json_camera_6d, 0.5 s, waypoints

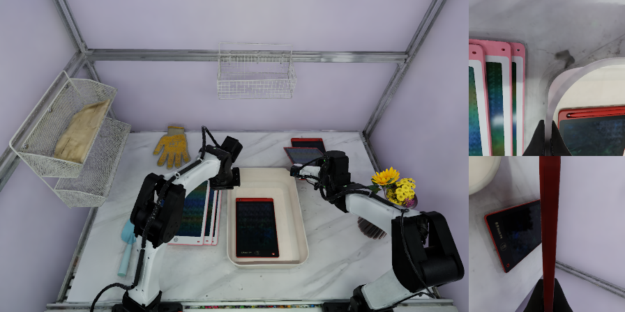R 305 32 945, 6 -32 95, 2 -95 -32, 5. L -22 110 978, 12 44 89, 99 -9 -9, 4. Camera 895, 1 -63 -77
{"right": {"position": [0.305, 0.032, 0.945], "rotation": [-0.998, -0.041, 0.054, 0.022, -0.947, -0.322], "gripper": 0.005}, "left": {"position": [-0.022, 0.110, 0.978], "rotation": [-0.041, -0.895, 0.444, 0.992, -0.091, -0.091], "gripper": 0.004}}

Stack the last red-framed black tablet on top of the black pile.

{"right": {"position": [0.330, -0.005, 0.995], "rotation": [-1.000, 0.019, -0.003, -0.017, -0.928, -0.372], "gripper": 0.000}, "left": {"position": [-0.023, 0.111, 0.978], "rotation": [-0.042, -0.894, 0.447, 0.992, -0.089, -0.084], "gripper": 0.000}}
